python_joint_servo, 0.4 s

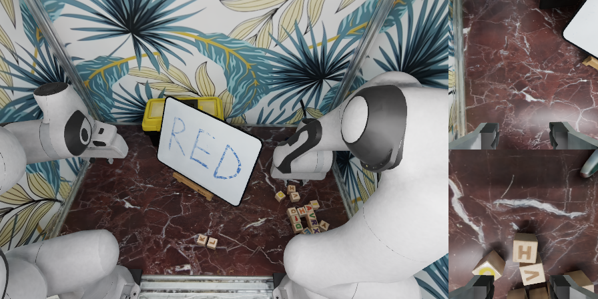R joints -18 10 14 -152 -7 149 48, 372 -324 81, -22 0 -97, -2 -100 0, 46. L joints 17 -33 -10 -163 -6 131 59, 329 354 263, 0 0 -100, 0 -100 0, 44. Camera -102 -45 882, 62 0 -79, 2 -100 2
right.servo_j([-0.317, 0.183, 0.244, -2.652, -0.121, 2.599, 0.841])
right.gripper.move(0.046)
left.servo_j([0.301, -0.574, -0.166, -2.850, -0.113, 2.284, 1.022])
left.gripper.move(0.044)

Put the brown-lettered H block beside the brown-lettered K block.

right.servo_j([-0.327, 0.219, 0.238, -2.633, -0.111, 2.630, 0.887])
right.gripper.move(0.047)
left.gripper.move(0.043)
